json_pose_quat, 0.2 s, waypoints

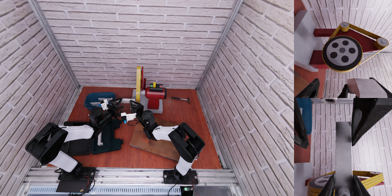R 373 9 233, 80 59 6, -4 -5 100, 27. L 382 82 211, 82 -58 -1, 1 0 100, 80. Camera -132 -80 887, 65 -1 -76, 2 -100 3
{"right": {"position": [0.373, 0.009, 0.233], "rotation": [0.320, 0.315, 0.609, 0.654], "gripper": 0.027}, "left": {"position": [0.382, 0.082, 0.211], "rotation": [0.625, 0.631, 0.330, 0.322], "gripper": 0.080}}

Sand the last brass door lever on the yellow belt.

{"right": {"position": [0.376, -0.002, 0.215], "rotation": [0.330, 0.333, 0.625, 0.625], "gripper": 0.000}, "left": {"position": [0.375, 0.073, 0.218], "rotation": [0.638, 0.631, 0.309, 0.315], "gripper": 0.086}}
